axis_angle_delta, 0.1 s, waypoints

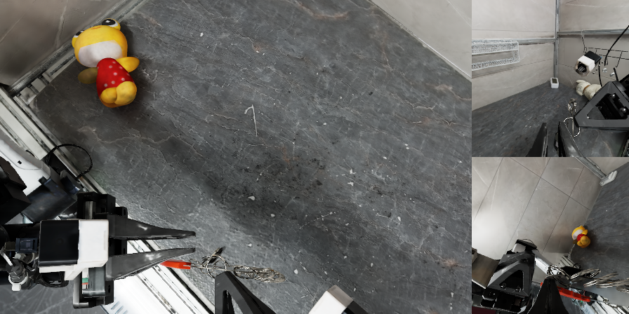R 121 -15 348, 37 93 -9, 43 -25 -87, 1. L 117 48 371, 75 -66 0, -66 -75 0, 13. Camera 145 -2 750, 19 18 -97, 70 -71 0

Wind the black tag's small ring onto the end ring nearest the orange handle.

right position: 0.2 0.0 0.3; rotation: -0.48 -0.87 -0.08 11.4; gripper: 0.0
left position: -0.2 0.3 0.2; rotation: 0.89 -0.16 -0.43 13.1; gripper: 1.4
